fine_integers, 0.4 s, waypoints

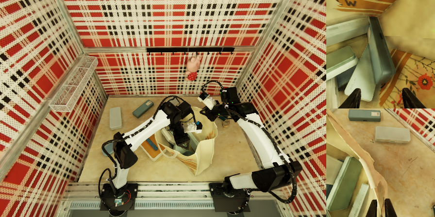R 345 -166 293, 50 47 -72, 74 -67 8, 9. L 180 -57 234, -31 -42 -86, -92 -9 38, 51. Camera -118 57 886, 63 0 -77, 0 -100 -1
34507,-16610,29273,-24637,-11427,-10333,896,17996,-5662,23361,19936,-16665,451,5064

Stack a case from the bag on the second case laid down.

34531,-16600,29265,-24626,-11417,-10333,0,15868,-5391,20689,20263,-16202,-1529,4922
